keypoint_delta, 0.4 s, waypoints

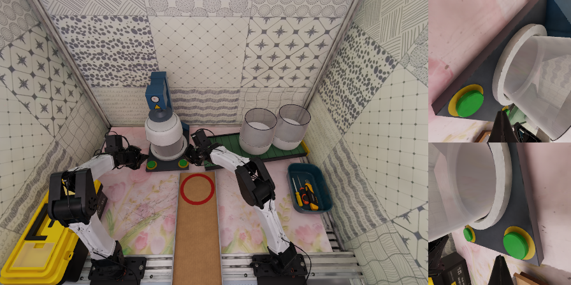R -135 813 564, -64 70 31, 69 70 -17, 0. L -327 803 563, 44 69 57, 29 -71 64, 0. Camera 889, 1 77 63, 100 -1 0

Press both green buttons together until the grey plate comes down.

R488524494512514499515511500 L516531483487516490485514489
